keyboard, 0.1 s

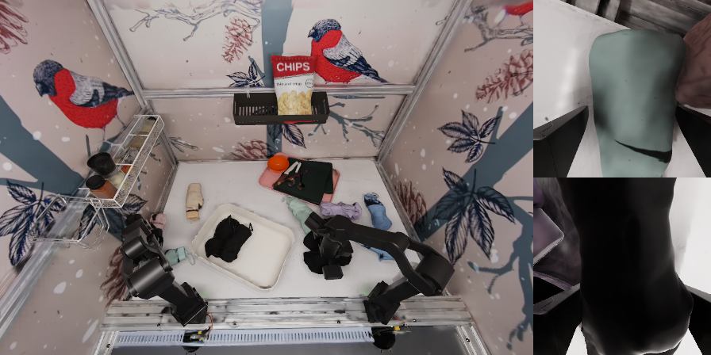R 212 850 300, 0 100 -8, 7 -8 -99, 74. L -426 850 304, -11 99 -3, -34 -1 94, 75. Camera 875, -1 76 65, 100 1 0

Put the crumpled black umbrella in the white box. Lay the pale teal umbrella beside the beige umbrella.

R> x43 L> x43
